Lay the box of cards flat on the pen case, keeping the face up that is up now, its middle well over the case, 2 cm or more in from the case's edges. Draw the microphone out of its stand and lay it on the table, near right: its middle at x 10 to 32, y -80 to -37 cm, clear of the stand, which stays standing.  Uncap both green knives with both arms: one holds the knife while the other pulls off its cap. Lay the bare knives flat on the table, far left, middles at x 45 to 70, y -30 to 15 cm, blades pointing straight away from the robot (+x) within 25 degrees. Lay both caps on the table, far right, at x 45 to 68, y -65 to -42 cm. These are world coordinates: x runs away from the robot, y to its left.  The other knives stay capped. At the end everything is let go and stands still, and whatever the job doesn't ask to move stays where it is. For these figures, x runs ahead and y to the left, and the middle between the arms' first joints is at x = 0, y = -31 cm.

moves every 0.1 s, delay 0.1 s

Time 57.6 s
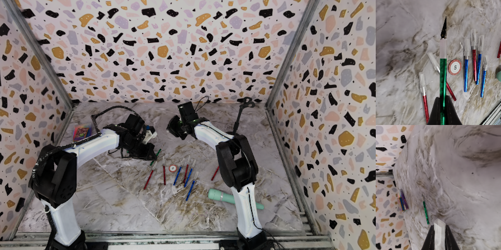C550 R481697407441568544563573473011 L468703370551585509582455465007

R502500502 L500498506503500499494
R503500502 L500499504
R502500501 L500499503
hold
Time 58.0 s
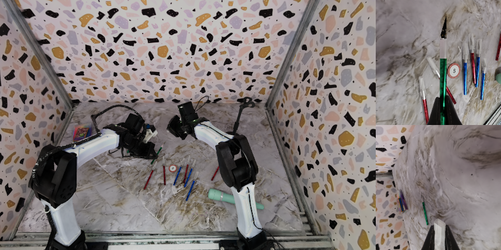C550 R482697407441568544564572474011 L469703372552585511581455463007

hold
hold
hold
R508506498496500493490 L496504512501495506494
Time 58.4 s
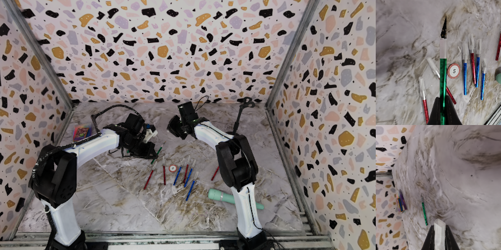C550 R482697407442568544565572475011 L469703372552585511581455463007

R517511496492501486490 L493507525503491512494
R526517494489502480490 L490511535504487517494
R534524489487502476490 L487515537503485520494
R544530486485503474490 L485518533502484522494
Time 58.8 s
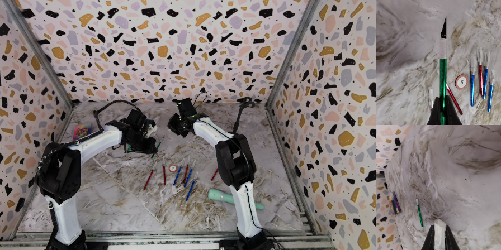C550 R484697409449575542572564473011 L468703381544588519587464467007

R552532485484503473490 L485518530502484522494
R545526486486503479490 L488515519501488517494
R546522486487502480490 L487514516501488516494
R547519485488502481490 L487513516501488516494
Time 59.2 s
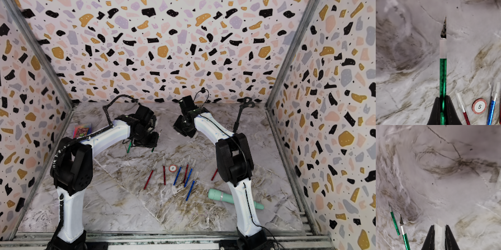C550 R497703407470589534583542464011 L465707391524593527596482477007

R548518487488501482490 L489513518501488516494
R547522487489502483490 L490517516501489514494
R541524488490501485490 L490521511500491513494
R534524487491501486490 L490521507499492511494
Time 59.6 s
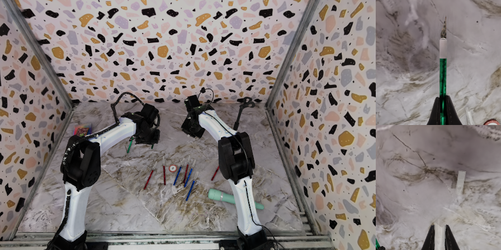C550 R508707406482594529587529461011 L463709397513594531598492484007

R524520488492500489490 L492516505499494509494
R517521488493501493490 L495515502500495506494
R512520490494501495490 L497515499500497504494
R510520490495501497490 L498516499500497503494
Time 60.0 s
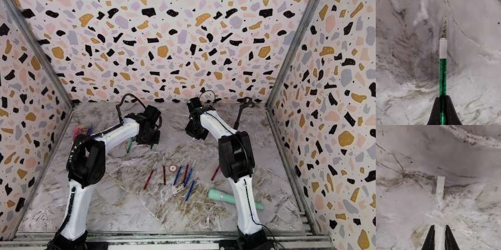C550 R514711405490596525590520460011 L461713400506595532599498488007

R508521491496501497490 L498519497499498503494
R508521492496501498490 L498520496499498504494
R507519494497501498490 L498521496498498504494
R506518495497501498490 L498521496498498504494
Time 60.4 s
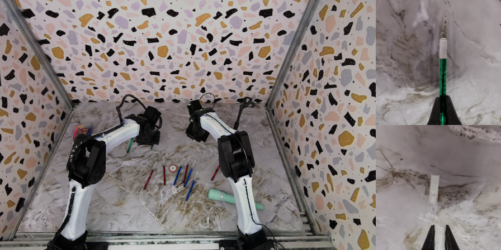C550 R514715405491597524590518460011 L461715400506594532599498488007

R507518494497501498490 L498521496498498503494
R507516493497502498490 L498518495499498503494
R507513492496502498490 L498515495499498503494
R507510493496502498490 L498512496499498503494
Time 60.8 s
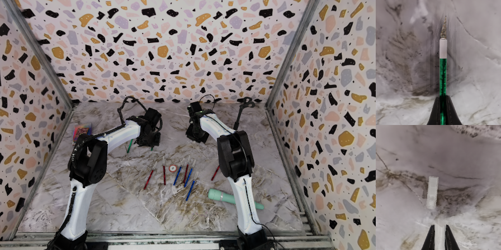C550 R514717405491597524590518461011 L461718400505595532599498488007

R506508494497502499490 L498510497499498503494
R506508494497502499490 L498510496499498503494
R506508494497502499490 L498510496499498503494
R506507494497502499490 L498510496499498503494
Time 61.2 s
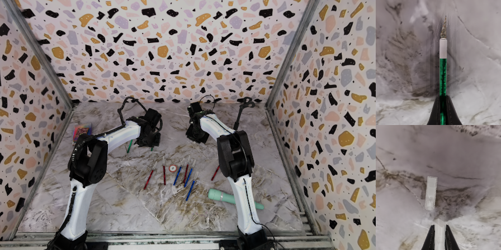C550 R515718404491597523590518460011 L461719400505594532599499489007

R504505495497501499490 L499508496498499502494
R502503496 L499505498
R501502496 L499501499
R501501497 L499501499
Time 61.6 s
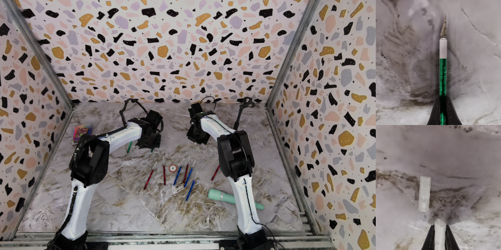C550 R516719404492597522590517460011 L461720399503595532599500489007

R501501498
hold
hold
hold
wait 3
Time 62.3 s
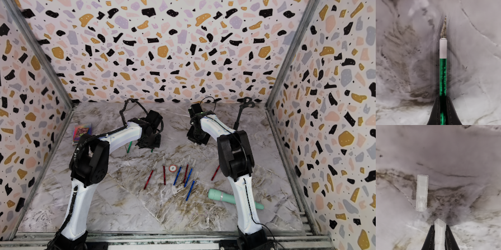C550 R516719403492597521590516459011 L461720399503595532599501490007

hold
hold
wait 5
R499499500501500500515 L500501499500500500524
R499499500501500500515 L500501499500500500524
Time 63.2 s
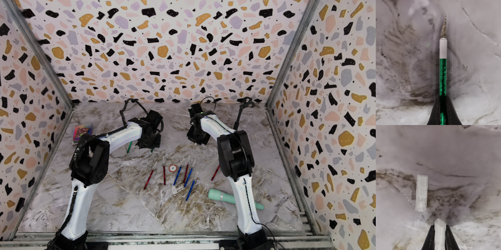C550 R516719403492597521590516459012 L461720399503595531599501490009

R499499500501500500513 L500501499500500500517
hold
hold
hold
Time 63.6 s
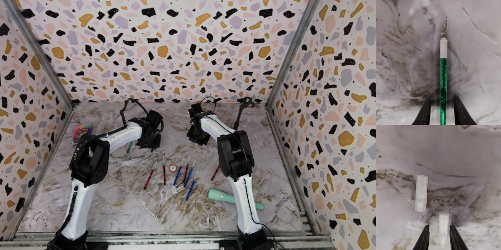C550 R516719403492597521590516459025 L461720399502595531599501490029

R499478497 L499480498
R499457496 L498458496
R496438488 L494441487
R494425480 L493425482503500498500
R495439480 L494435485505500497500
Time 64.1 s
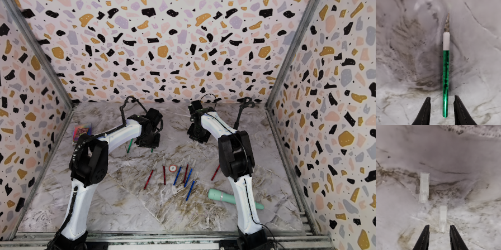C550 R516712402493598520590515458025 L459716396500596527599503489029

R495458485 L497448492506500497500
R497478492 L500467498505500497500
R500490495 L501481500503500498500
R499490497 L502482502504500498500
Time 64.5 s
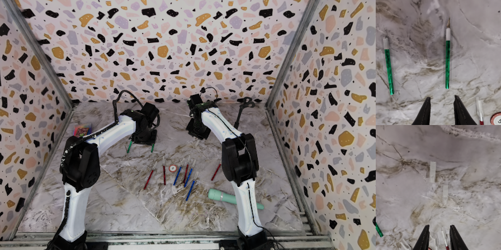C550 R515702398493597521590516458025 L458705393500596527599503489029

R499490499 L503481504505500497500
R498490500 L503482504505500497500
R498489501 L503482504505500497500
R498490501 L503484504505500497500
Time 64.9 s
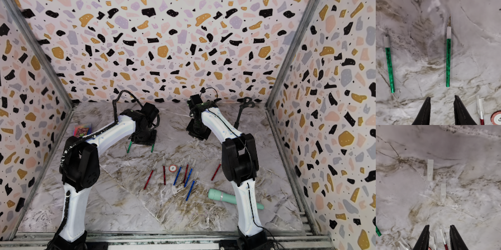C550 R515702398493598520590515458025 L458704392500596528599503489029

R498492501 L503490504503500498500
R499494501 L502497503
R499498501 L502502502
L501503500
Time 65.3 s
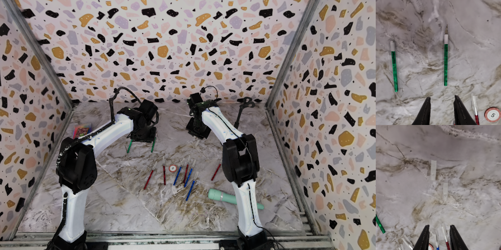C550 R515699398492597522590517459025 L458700393502595531599501489029

L501504500
L501504500
L501504500
L501504500
L500504500
L500503500
L500504500
L500503500
L500504500
L500504500
L500504499
L500503499
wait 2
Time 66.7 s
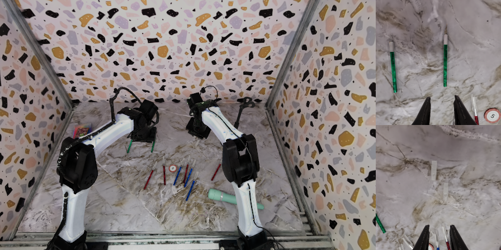C550 R515699398492597522590517459025 L458700394503595531599501490029

hold
hold
hold
hold
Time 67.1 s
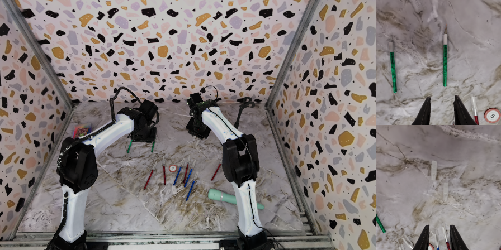C550 R515699398492597522590517459025 L459700394503595531599501489029

hold
hold
hold
hold
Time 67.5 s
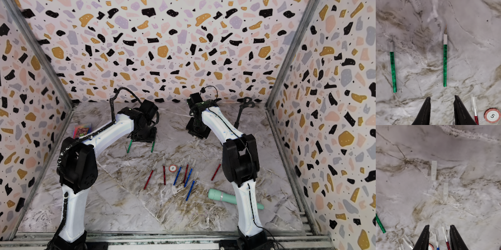C550 R515699398492597522590517459025 L459700394503595531599501489029

hold
hold
hold
hold
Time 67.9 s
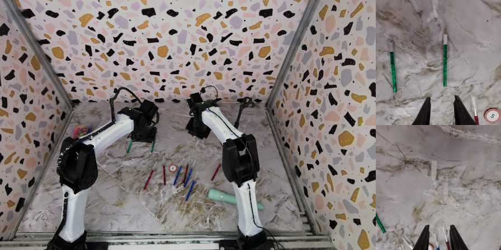C550 R515699398492597522590517459025 L459700394503595531599501489029

done
